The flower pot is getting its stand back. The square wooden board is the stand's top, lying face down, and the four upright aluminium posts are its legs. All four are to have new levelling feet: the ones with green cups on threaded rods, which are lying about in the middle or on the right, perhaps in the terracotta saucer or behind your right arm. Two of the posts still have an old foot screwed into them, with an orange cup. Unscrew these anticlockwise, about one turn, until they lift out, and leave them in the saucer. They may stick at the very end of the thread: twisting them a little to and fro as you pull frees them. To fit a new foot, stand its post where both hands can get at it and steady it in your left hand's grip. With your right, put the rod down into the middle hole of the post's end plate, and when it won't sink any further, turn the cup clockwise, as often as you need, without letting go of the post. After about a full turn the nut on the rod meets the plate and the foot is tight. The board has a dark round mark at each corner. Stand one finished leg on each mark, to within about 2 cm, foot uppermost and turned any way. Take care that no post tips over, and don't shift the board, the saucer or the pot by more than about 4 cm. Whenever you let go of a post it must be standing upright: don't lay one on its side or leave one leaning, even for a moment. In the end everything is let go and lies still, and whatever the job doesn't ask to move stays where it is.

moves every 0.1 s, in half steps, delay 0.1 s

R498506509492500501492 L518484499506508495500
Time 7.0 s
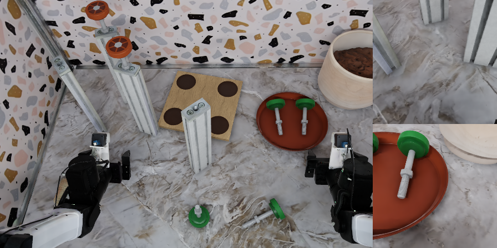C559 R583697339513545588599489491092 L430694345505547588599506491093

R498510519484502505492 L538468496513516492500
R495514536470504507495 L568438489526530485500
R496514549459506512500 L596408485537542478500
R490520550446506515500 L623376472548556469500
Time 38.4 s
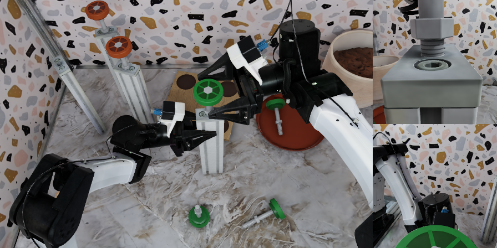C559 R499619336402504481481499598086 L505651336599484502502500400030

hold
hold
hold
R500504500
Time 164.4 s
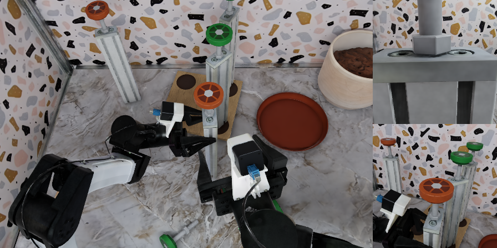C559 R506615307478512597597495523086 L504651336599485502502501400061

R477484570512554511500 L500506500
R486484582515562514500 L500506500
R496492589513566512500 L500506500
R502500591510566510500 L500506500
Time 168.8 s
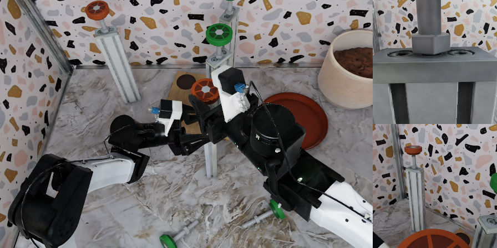C559 R499620340435506576576501565058 L503651338599484504504499400061

R471502438506376499490 L502504494
R477502440506372499490 L501502498
R484502438506370499490
R490502440504376501490
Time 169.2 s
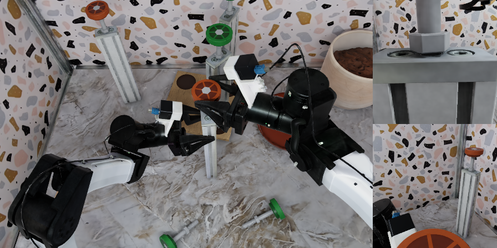C559 R499620339405505530531502595058 L503651337599484503503499400061

R499504442503384502490
R502506457502414501490
R501506468502440501490
R500506477502466501490
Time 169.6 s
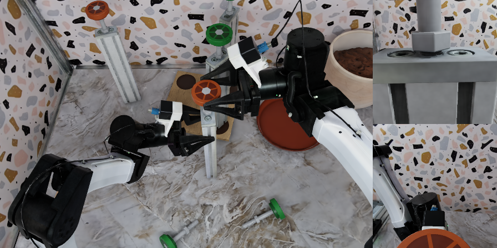C559 R499619337401504487487501599058 L503651337599485503503500400061

R498504486502482501490
R497502490502490501490
R498500493502492501490
R498500493502494501490
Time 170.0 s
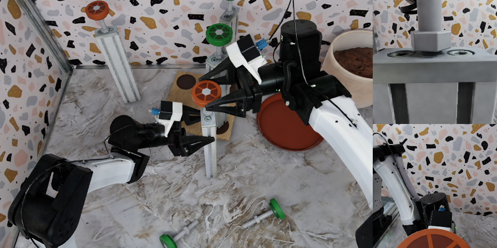C559 R499619337402504482482501598058 L503651337599485502502500400061

R498500493502494501490
R498500493
R498500493
R498500493
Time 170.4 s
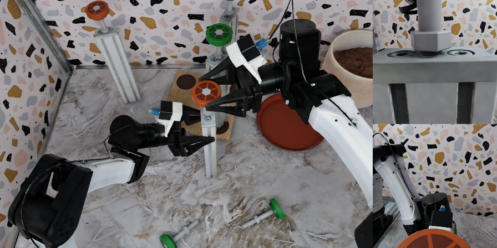C559 R499619337402504482482501598058 L503651337599485502502500400061

R498500493
R498500493
R496500495
R496500495
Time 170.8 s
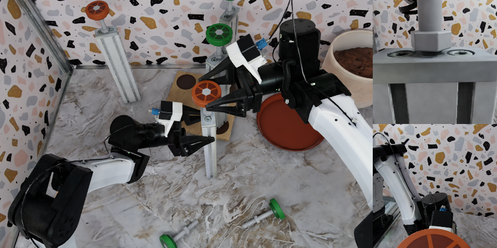C559 R499619337402504481481500598058 L503651337599485502502500400061

R496500495
R496500495
R496500495
R496500495
R498500496
R498500496
R498500496
R498500496
R498500496
R498500496500498500531
R498500496500498500531
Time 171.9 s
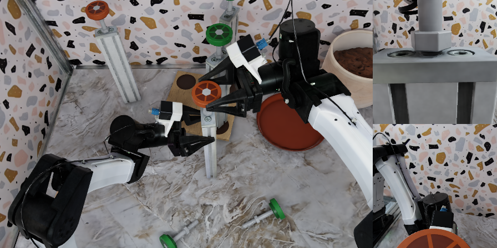C559 R499619337402504480480500598060 L503651337599485502502500400061

R497500498500500500527
R507502510497506498500
R512502517495508496500
R511502516492508497500
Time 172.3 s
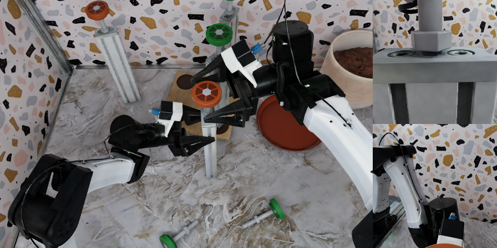C559 R497619334403503476476497597086 L503651337599485502502500400061

R509504514492508497500
R505506514495514496500
R499504512497518498500
R496494515500538500500
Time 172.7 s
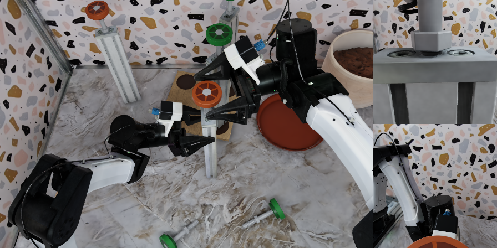C559 R498621337402504480480501598086 L503651337599485502502500400061

R498472513505554504500
R506452519511586506500
R513442532514612508500
R519454532512624507500
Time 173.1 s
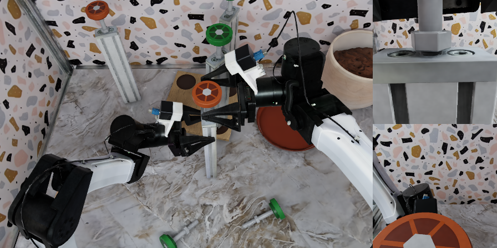C559 R499624338401507514514504599086 L503651337599485502502500400061

R527466538509628504500
R537478540505628504500
R549484542504626505500
R556486535504624505500
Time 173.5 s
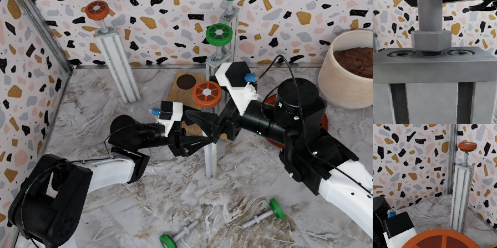C559 R497622338422508562562500578086 L503651337599485502502500400061

R564484528504624505500
R567480517505626506500
R570478510506626509500
R568478506506630509500
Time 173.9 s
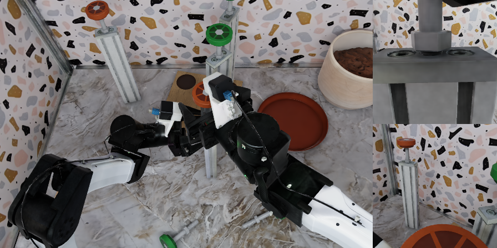C559 R498623339464509593593497537086 L503651337599485502502500400061

R567478500508632509500
R564480491510626507500
R560484480509618504500
R548488479506590505500
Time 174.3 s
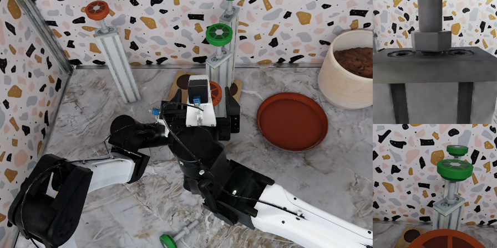C559 R499622341518505598598496482086 L503651337599485502502500400061

R532490481505562504500
R522492484502536504500
R511494488500520503500
R504494491500510503500
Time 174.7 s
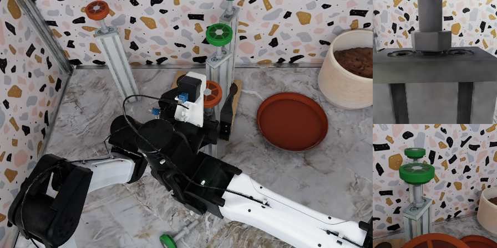C559 R502620341540504591591498460086 L503651337599485502502500400061

R499494492502506501500
R499496492
R498496493
R499494492
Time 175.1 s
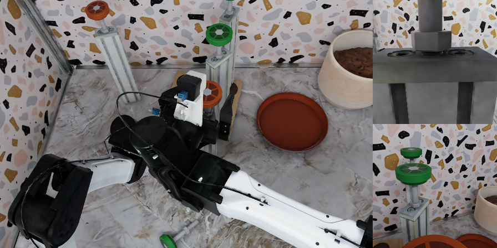C559 R502620341541504591591498459086 L503651337599485502502500400061

R499494492
R499494492
R499494492
R498494493
R498494496
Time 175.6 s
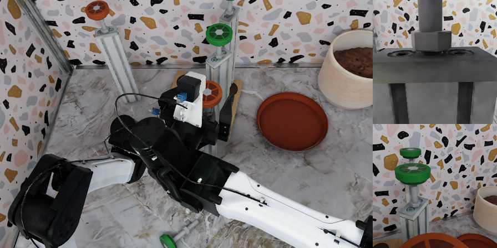C559 R502620340542504591591498458086 L503651337599485502502500400061

R501494498
R503496500
hold
hold
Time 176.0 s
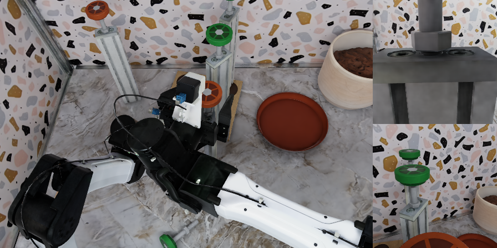C559 R502620340543503590590499457086 L503651337599485502502500400061

hold
R500500500500500500460
R500500500500500500460
R500500500500500500460
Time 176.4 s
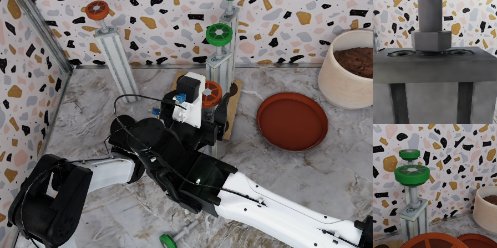C559 R502620340543503590590499457058 L503651337599485502502500400061

R500500500500498500460
R500500500500498500460
R500500500500498500460
R498498503500492503490
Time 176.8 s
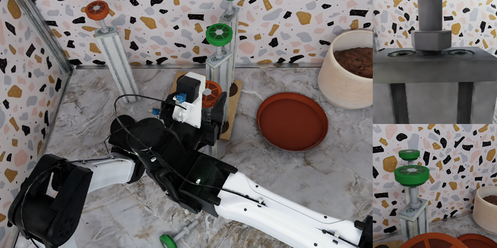C559 R502620340543503590590499457058 L503651337599485502502500400061

R495496504500484503490
R488490506502464504490
R481484508503444502490
R466484505504410501490
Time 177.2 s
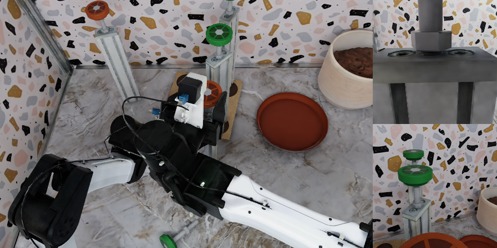C559 R501620340534504594594500466058 L504651337599485502502500400061

R450486497504382498490
R446492489501370498490
R444498481500368497490
R448500473500372497490
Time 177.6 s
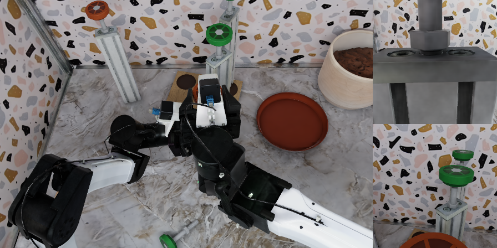C559 R500619340482505598598499518058 L504651337599485503503500400061

R451502466500374497490
R456502459501376496490
R460502453502376497490
R466502445502376497490 L501502496
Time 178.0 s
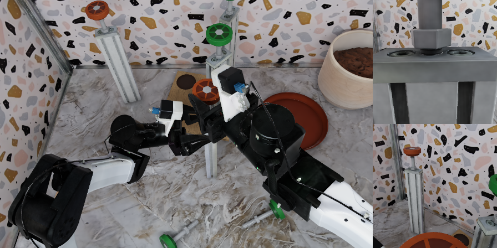C559 R499619340435506576576500565058 L503651337599484504504499400061

R471502441504374498490 L501502496
R477502443504372498490 L501502496
R484500441504370498490
R493502442502376501490
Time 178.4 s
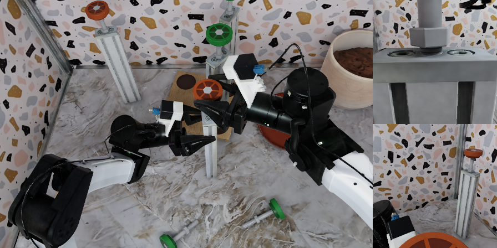C559 R499619339405505531531501595058 L504651337599485504503499400061

R501502446500382503490
R503504460500412503490
R505506474499440502490
R503504480500464500490
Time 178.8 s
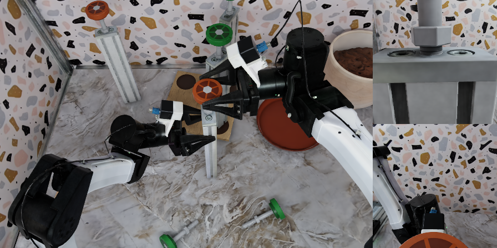C559 R499619337401504488488501599058 L504651337599485503503499400061

R501502488500478500490
R501500496500488500490
R500500497502494501490
hold
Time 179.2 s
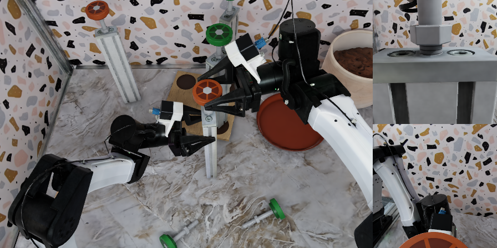C559 R499619337402504482482501598058 L504651337599485503503500400061

hold
hold
hold
R501500498502496501531
R501500498502496501531
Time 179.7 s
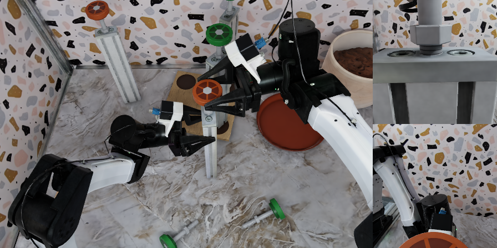C559 R499619337402504482482500598059 L504651337599485503503500400061

R501498498502496501527
hold
hold
hold
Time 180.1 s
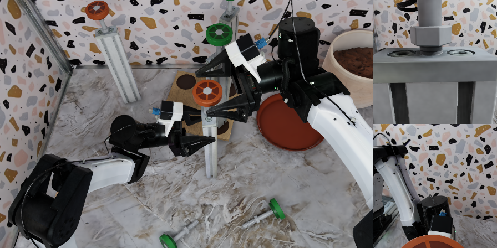C559 R499618337402503480480497598087 L504651337599485503503500400061

R500504500494500498500
R499502504495508496500
R498502506497516498500
R498494513500536500500
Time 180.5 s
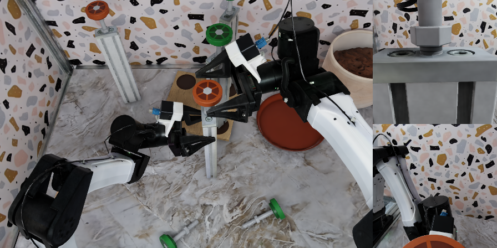C559 R499619337402504481481499598087 L504651337599485503503500400061

R497486518500556503500
R504468525505588506500
R512450534510616507500
R524454535511628506500
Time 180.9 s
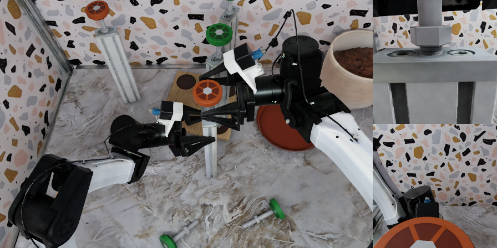C559 R498623338401507511512503599087 L504651337599485503503500400061

R536464542506632505500
R545480546504632505500
R555494546501632506500
R562494541501630506500
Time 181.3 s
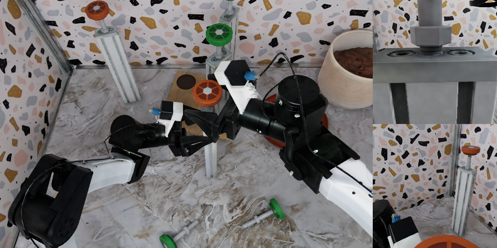C559 R496621338421508561561499579087 L504651337599485503503500400061

R570488533502628507500
R579480524506630509500
R584480515504632511500
R580480510506634512500
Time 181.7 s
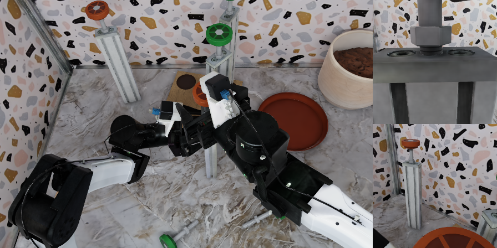C559 R497622339462509592592496539087 L504651337599485503503500400061

R578480503507636510500
R575484493508630509500
R572486481508624506500
R559490481506594505500
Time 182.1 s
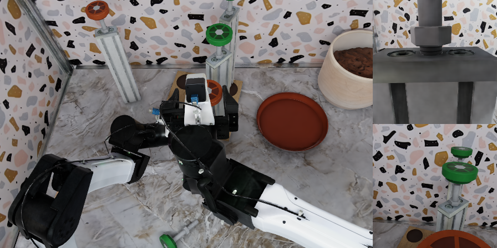C559 R498620341516505599599496484087 L504651337599485503503500400061

R543494482505568504500
R534496485505542504500
R522494487504526505500
R516494489504516505500
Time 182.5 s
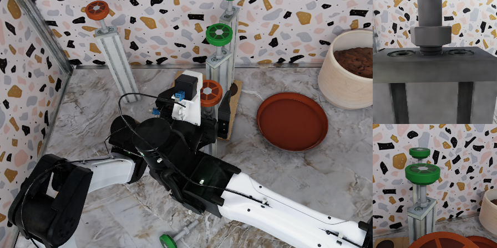C559 R500620341538504592592497462087 L504651337599485503503500400061

R509492492505510506500
R509494492504508505500
R509496492505508504500
R509496492505508504500
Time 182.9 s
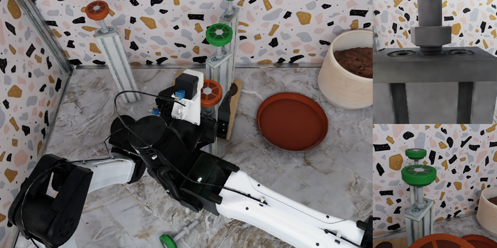C559 R500619341539505592592498461087 L504651337599485503503500400061

R509498492503508502500
R510500490503508502500
R510500490503508502500
R509500492503508502500
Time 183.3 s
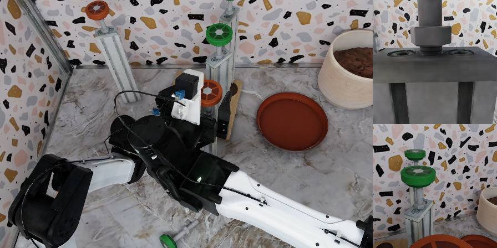C559 R501619340540504591591498460087 L504651337599485503503500400061

R508500496502506501500
R506502499
hold
hold
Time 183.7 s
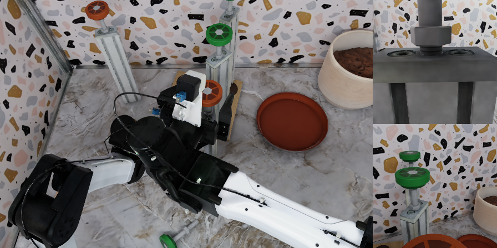C559 R502618340543503590590500457087 L504651337599485503503500400061

hold
hold
R499502502498498499460
R499502502498498499460
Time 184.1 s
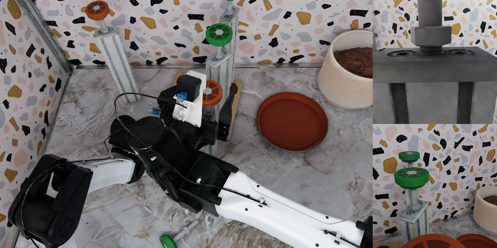C559 R502619340543503590590500457070 L504651337599485503503500400061

R499502502500498500460
R499500502500498500460
R499500502500498500460
R499500502500500500460
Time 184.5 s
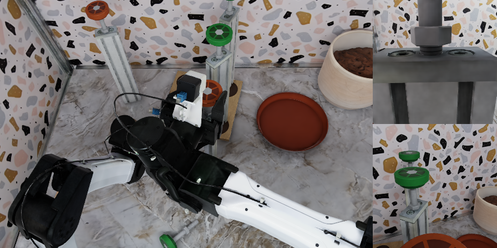C559 R502619340543503590590500457058 L504651337599485503503500400061

R496500502500492500490
R493498502499484502490
R486492505502464501490
R480486507503444502490
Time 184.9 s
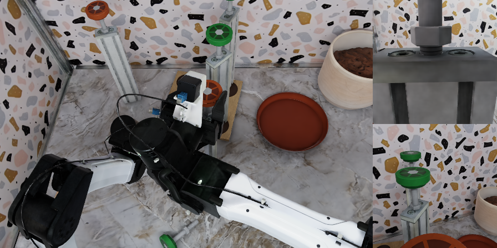C559 R502619340539504592592500461058 L504651337599485503503500400061

R465486504503410500490
R448486499504384498490
R444494491502372497490
R443500483501370496490
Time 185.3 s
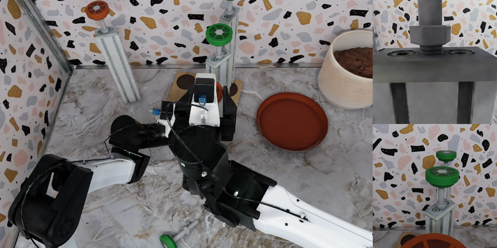C559 R501618340496504600600500504058 L504651337599485503503500400061

R446502475501372496490
R450504467499374494490
R454504461501376496490
R458506453502378494490
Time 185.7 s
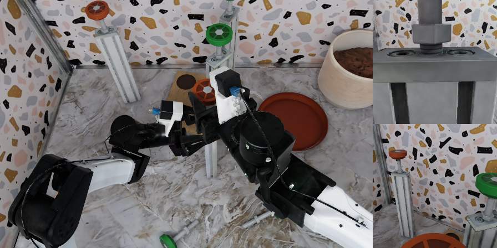C559 R499618340445505583583501555058 L504651337599484504504499400061

R464504448504376495490 L501502496
R470504443504376495490
R477504443504372495490
R486504442504372498490
